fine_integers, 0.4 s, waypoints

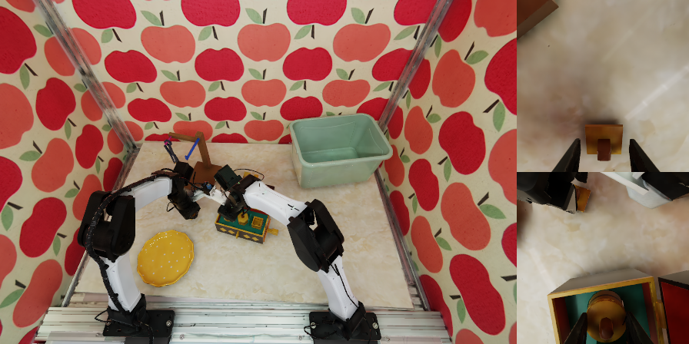R 344 64 84, 18 36 -92, 90 -44 0, 36. L 371 213 24, 7 -7 -99, -71 -70 0, 44. Camera -87 -64 885, 61 2 -79, 1 -100 -1
34352,6377,8421,-24441,-15307,-5079,3626,37057,21306,2401,28569,-11965,1500,4363

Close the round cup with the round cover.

34032,5982,9496,-24510,-15278,-5110,3654,37018,21343,2265,28559,-11997,1558,4460
